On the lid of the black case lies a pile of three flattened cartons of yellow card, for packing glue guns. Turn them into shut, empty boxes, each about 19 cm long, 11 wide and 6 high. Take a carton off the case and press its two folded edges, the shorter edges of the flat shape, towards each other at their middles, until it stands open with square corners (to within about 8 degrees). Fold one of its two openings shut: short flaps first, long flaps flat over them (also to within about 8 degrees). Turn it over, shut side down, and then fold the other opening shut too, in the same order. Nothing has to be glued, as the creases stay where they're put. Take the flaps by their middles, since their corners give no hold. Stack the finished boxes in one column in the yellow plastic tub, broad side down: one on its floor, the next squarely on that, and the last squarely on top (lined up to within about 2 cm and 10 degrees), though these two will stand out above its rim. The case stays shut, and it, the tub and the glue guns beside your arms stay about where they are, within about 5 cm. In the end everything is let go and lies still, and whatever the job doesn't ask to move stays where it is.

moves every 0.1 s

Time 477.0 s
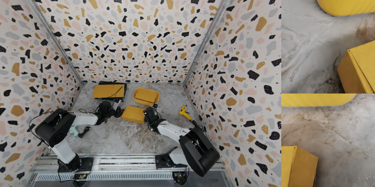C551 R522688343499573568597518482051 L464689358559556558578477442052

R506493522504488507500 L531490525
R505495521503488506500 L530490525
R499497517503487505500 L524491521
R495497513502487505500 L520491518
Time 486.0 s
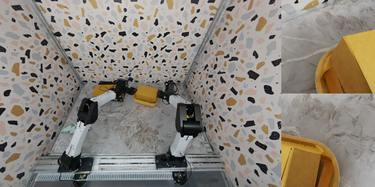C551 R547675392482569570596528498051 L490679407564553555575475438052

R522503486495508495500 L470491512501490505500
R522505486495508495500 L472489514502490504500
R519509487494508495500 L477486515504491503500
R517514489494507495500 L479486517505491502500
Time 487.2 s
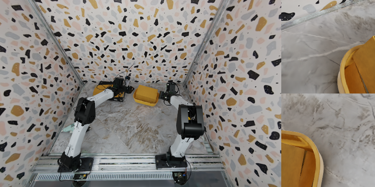C551 R552676388489573568597523491051 L482676409556556561581479445052

L503500501
L502501501
L502501500
L502501501
L502501501
L501502500
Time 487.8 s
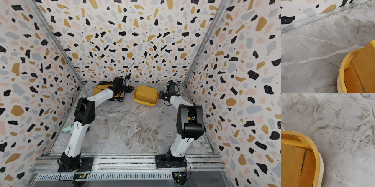C551 R552676388489573568597523491051 L482675410557554562580479444052

L500505499
L500508498
L500508498
L500508498
L500507498
R504500493498501501500 L492506496500501505500
R509498485496502501500 L483505493502502509500
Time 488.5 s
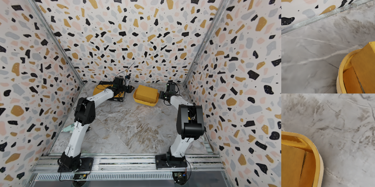C551 R552676388490573568597523490051 L482676409557555561580480444052

R516495468493504502494 L465501486505505519500
R521489452490505502494 L450489482510507526500
R513485442489505502491 L438468484515508530500
R504486439489505503494 L432454488519508532500
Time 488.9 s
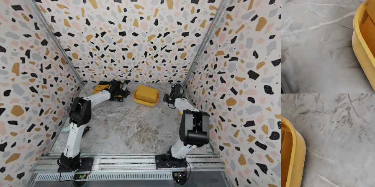C551 R560673376494577563596522483043 L470681402548566558578499437052

R486497436486505503491 L430456486520509535500
R474506433484506504493 L429468481517510538500
R465509432482508504491 L426481476515511541500
R462509431482509504494 L424487475514511543500
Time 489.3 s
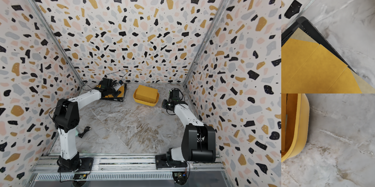C551 R551673357493584554595522478031 L451673397532569565566533432052

R464508432482511503490 L421488475515511543500
R467510431482513503493 L422485477516511543500
R469511431482514502490 L424482480517511542500
R470511430482515501494 L426479483518512542500
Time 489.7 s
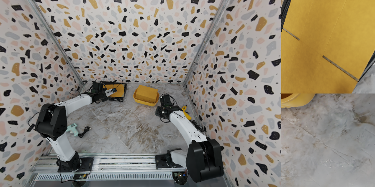C551 R538675339492590542593521471020 L428675387511572568539560430052

R474509434483515501491 L434478486518511538500
R479508439484516500494 L441478488517510535500
R483508442484516499493 L458478493514507526500
R484508443485515499500 L471479497511505519500
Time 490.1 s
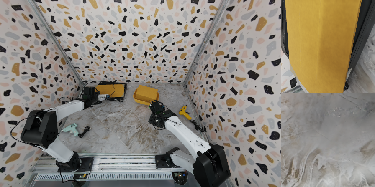C551 R526677322493595530591519463009 L412674382498566575512575434052

R483508442485515498500 L483479501509503512500
R483507441485515498500 L488482500506501508500
R488506449487515497492 L490484499505500505500
R495504459489514497492 L491485498504499504500
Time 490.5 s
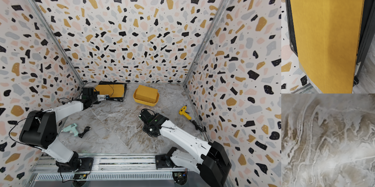C551 R517679307493598520588515456000 L411672383497563577505577437052

R504503473492513496500 L491486497504499503500
R508502483494510496500 L491487497503498502500
R510501488496507496500 L493488498503498502500
R510501490496505496500 L496492499
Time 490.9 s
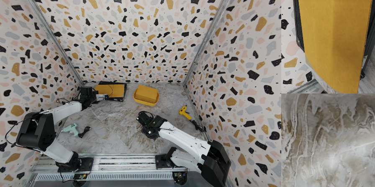C551 R516679304494598518585515449000 L409669382495561579504579439052

R510501490496503496500 L498499499
R510501490496502496500 L500502499
R509500492497502496500 L500503499
R506500494498501497500
